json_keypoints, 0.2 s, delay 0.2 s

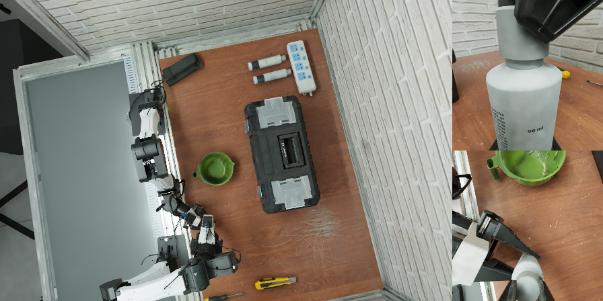R 177 -185 173, 10 55 -83, 98 -18 0, 20. L 177 -176 75, 82 -57 -1, -57 -82 -1, 34. Camera 260 -65 1332, 1 13 -99, 99 -12 -1
{"right": {"points": [165.6, -251.6, 271.9, 157.7, -181.9, 172.6, 197.2, -189.1, 172.5]}, "left": {"points": [78.7, -107.6, 76.3, 161.7, -198.4, 74.7, 192.6, -154.0, 75.1]}}

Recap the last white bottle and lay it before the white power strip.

{"right": {"points": [164.7, -251.8, 265.2, 165.9, -185.6, 164.7, 185.5, -189.3, 164.5]}, "left": {"points": [78.2, -108.2, 76.5, 170.4, -185.7, 75.1, 182.0, -169.4, 75.2]}}
